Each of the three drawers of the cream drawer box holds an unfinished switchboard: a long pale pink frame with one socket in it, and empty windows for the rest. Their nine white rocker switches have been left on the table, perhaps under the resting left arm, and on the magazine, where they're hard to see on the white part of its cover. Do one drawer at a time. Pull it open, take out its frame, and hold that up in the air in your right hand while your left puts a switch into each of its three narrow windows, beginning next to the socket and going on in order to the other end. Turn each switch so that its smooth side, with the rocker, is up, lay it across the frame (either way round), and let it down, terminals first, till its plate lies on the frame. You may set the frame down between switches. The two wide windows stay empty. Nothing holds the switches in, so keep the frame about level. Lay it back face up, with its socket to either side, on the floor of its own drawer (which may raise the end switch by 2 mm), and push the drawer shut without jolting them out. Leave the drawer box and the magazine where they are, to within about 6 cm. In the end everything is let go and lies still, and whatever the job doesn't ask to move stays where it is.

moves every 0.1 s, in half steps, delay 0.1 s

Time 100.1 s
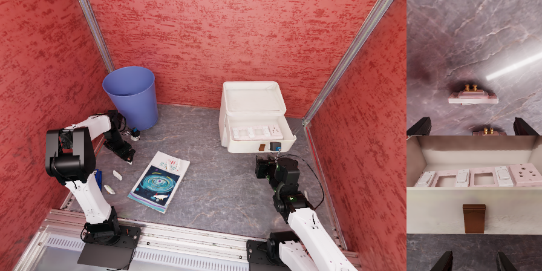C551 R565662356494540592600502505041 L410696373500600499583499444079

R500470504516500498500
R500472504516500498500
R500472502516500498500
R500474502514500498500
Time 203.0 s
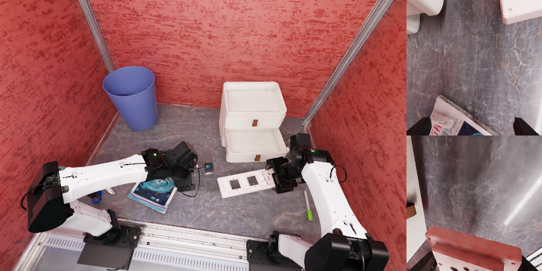C551 R570667336482595524520527406070 L494674341538587531508530405079

R525448555496510498490 L455536542484510538500
R521462540496510498490 L461528529485508530500
R523470544496510498490 L460530523483508528500
R526476549494510499490 L460530523479506529500
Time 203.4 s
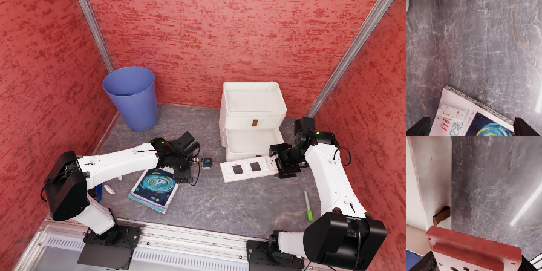C551 R573660345483595525517528405070 L490678348526593526502526404079

R532474567494512497490 L458532535477504529500
R526482549496510497490 L464526522481504522500
R526488549498510496490 L462526517479504523500
R529494553496510497490 L461526515477502523500
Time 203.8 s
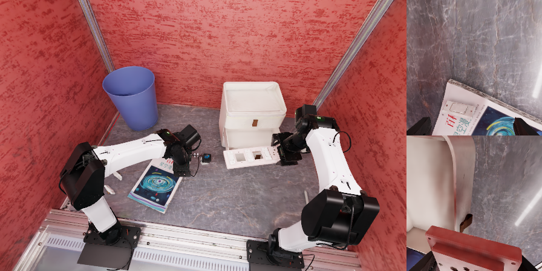C551 R576657355484596525513527405070 L486682354517597520499520402079

R526496551498508496490 L468522516478502521500
R527502555498508496490 L461524515478500521500
R526504551498508498490 L461524509478504521500
R523500540500508498490 L468516502480502519500
